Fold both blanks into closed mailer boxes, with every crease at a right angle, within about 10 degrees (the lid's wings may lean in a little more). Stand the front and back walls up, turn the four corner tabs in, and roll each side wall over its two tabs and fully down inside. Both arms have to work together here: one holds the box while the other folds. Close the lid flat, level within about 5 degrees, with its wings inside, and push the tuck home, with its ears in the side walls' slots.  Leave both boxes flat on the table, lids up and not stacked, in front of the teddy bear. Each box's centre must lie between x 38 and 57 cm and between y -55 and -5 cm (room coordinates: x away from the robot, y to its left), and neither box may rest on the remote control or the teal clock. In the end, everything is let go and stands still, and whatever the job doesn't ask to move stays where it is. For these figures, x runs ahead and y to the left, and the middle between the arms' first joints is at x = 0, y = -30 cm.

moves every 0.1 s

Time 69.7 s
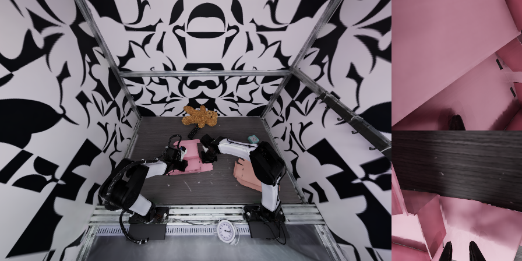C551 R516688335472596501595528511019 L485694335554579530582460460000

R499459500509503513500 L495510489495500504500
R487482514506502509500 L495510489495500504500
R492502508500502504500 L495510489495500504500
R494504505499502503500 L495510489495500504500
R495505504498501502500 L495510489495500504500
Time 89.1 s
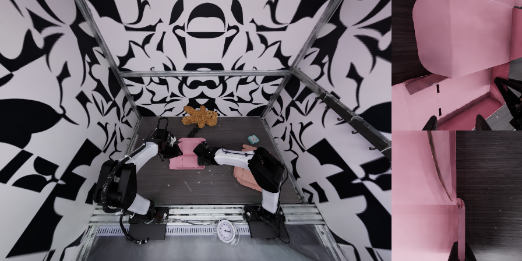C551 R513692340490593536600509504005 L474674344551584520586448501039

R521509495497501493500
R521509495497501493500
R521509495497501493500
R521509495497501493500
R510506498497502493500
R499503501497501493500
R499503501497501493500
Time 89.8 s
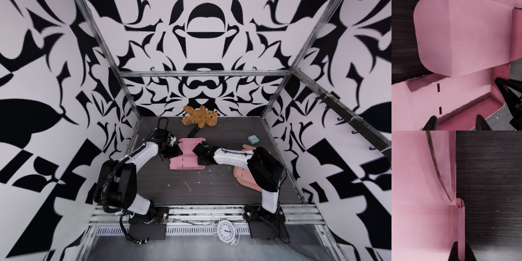C551 R513692341494594535600505504005 L474674345551584520586448501039

R498503500497501496500
R500503498
R500503498
R500503498
R500503498
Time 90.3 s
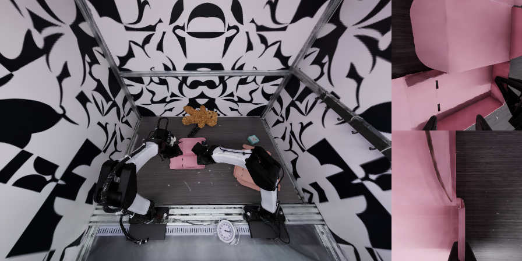C551 R513692341496594534600503503005 L474674345551584520586448501039

R500503498
R500503498
R500503498
R501503498
R501503498
R501503498
R501503498
R501503498
R500502498
R500502499
R501502499
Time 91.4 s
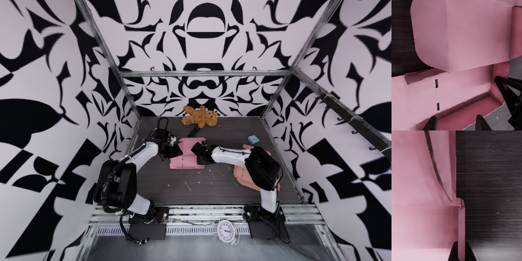C551 R513692341496594534600503502005 L474674345551584520586448501039

R501502499 L497495522502501482514
R500502499 L494491545504503464514
R500502498 L483494566506501456522
R500502498 L475495574508500455515
R501502499 L490507549509501469508
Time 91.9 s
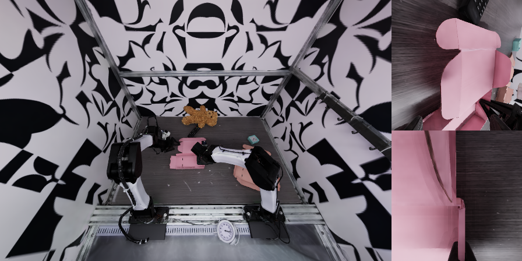C551 R513692341496594534600503502005 L466679365575562523562422507067

R501502499 L503519526509502482500
R501502499 L518515504506502491500
R500502498 L529509497503502494500
R500502498 L533504494500502494500
R501502498 L534503494500502495500
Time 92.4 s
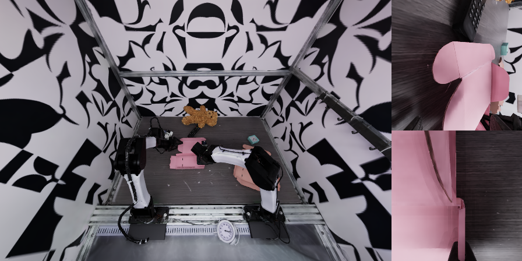C551 R513692341496594534600503502005 L473684369581553525554416502067

R501502499 L515500494500501493500
R501502499 L498498493499500492500
R501502499 L492498494499500493460
R500502498 L491499494499499494460
R500502498 L496501493499500495460
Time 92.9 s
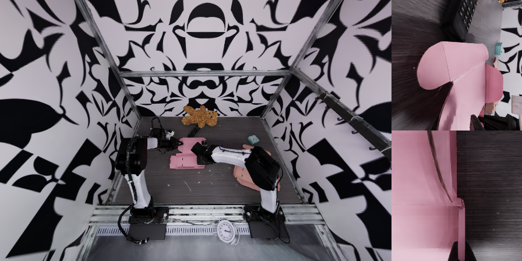C551 R513692341496594534600503502005 L475683369583549525551414502024

R500502498 L500502491499501496471
R501502499 L500502491498501496481
R501502499 L499502491498501496500
R500502499 L500502492498501497500
R500502498 L500501493498501497500
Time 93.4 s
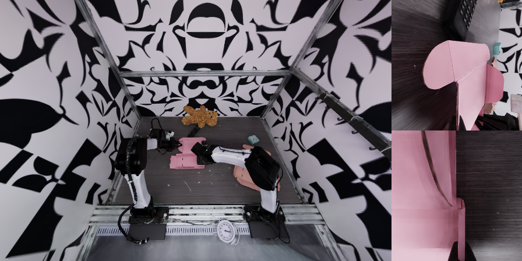C551 R513692341496594534600503502005 L475684369584548526549413502001

R500502498 L494508490495500522500
R501502499 L488514486492499546500
R501502499 L488508488493498561500
R501502499 L487503491496499569500
R501502499 L486501490496498571500
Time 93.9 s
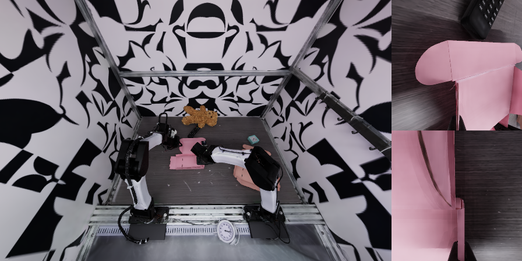C551 R513692341496594534600503503005 L475683368553581523583444504001

R501502499 L486499490497498570500
R500502499 L496498493499500565500
R500502499 L507498496500501558500
R499502499 L503501495499501541500
R498502499 L498500494499499526500
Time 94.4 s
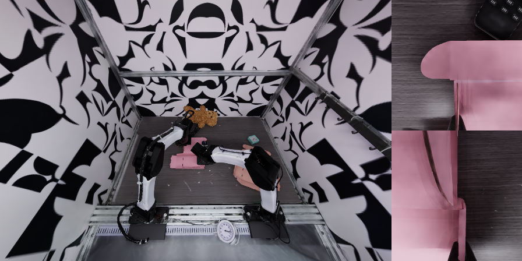C551 R513692341498594533600502501005 L479682369494597525600506499001

R498502499 L496498493499499513500
R498502499 L496498493498499509500
R498502499 L496498493498499507500
R498502499 L497498494499499507500
R498502499 L498498495499500506500
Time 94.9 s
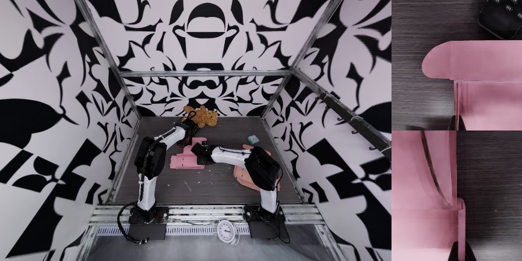C551 R513692341498594533600502501005 L478682369489596525599512500001

R498502500 L498498496499500505500
R498502500 L498499496499500503500
R498501500 L498499497
R498501499 L498499497
R498502499 L499500498
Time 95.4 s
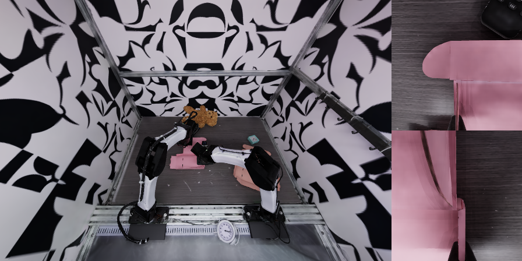C551 R513692341498594533600502501005 L478682368486596525599515501001

R498501500 L499500498
R498502500 L499500498
R498502500 L499500498
R498501500 L499500498
R498501500
R498502500
R498501500
R498501500
R498501500
R498502500
R498502500
R498501500
R498502500
R498502500 L499500499499501500520
R498501500 L499500499499501500520
R498501500 L500499501501500499514
R498502500 L503496512506497497500
R498502500 L503495516508496497500
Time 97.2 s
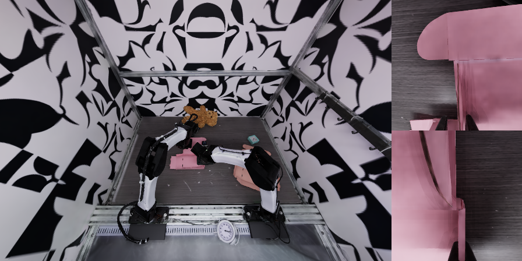C551 R513692341498594533600502502005 L477684363483597517598518495019

R498502500 L504494517508496497500
R498501500 L510483514506498490514
R498501500 L516472510503499483514
R498502500 L514459508503501470514
R498501500 L508446509506500460507
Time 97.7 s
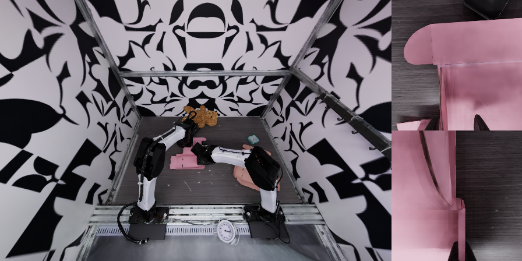C551 R513692341498594533600502502005 L481681364495598518600506496036

R498501500 L491456496506499468484
R498502500 L481475479505500480480
R498502500 L484494467502502488469
R498501500 L488501464502503490479
R498501500 L495506465503502489494
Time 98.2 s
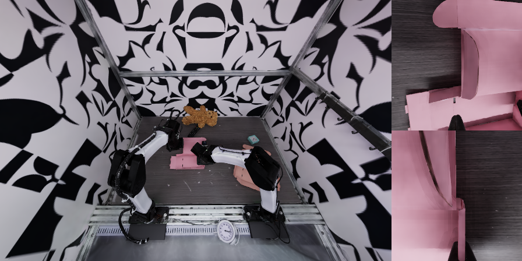C551 R513692341498594533600502502005 L472672353521596521598479501000

R498501500 L499509465505501487500
R498501500 L500517459504501488500
R498501500 L500522453501501490500
R498502500 L501514472502500492500
R498502500 L504503493503500494500
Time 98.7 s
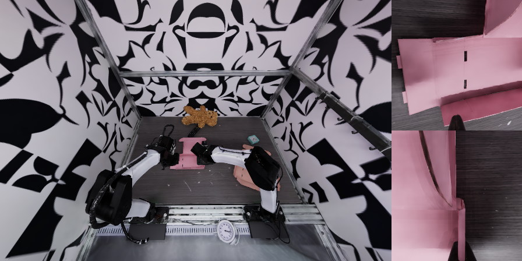C551 R513692341498594533600502502005 L469680333529594518596471501000

R498502500 L506495509505500495500
R498501500 L505495510504500496500
R498501500 L504496507502500497500
R498502500 L503497506502500497500
R498502500 L502497506
